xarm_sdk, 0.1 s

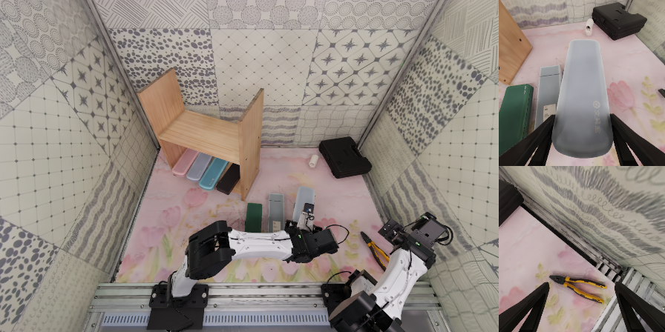R 152 -485 152, 41 -50 -76, -77 -64 0, 92. L 211 -140 135, 75 -21 -63, -26 -97 1, 75. Camera -122 63 898, 63 -1 -78, 0 -100 1
right.set_servo_cartesian([151.7, -484.7, 151.8, 179.8, -40.5, -50.0])
right.set_gripper_position(850)
left.set_servo_cartesian([210.7, -140.1, 135.0, 179.1, -51.3, -14.5])
left.set_gripper_position(694)

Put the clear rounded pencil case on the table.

right.set_servo_cartesian([151.7, -484.7, 151.8, 179.8, -40.4, -50.0])
left.set_servo_cartesian([230.9, -207.8, 106.3, 181.4, -53.0, -13.3])
left.set_gripper_position(539)
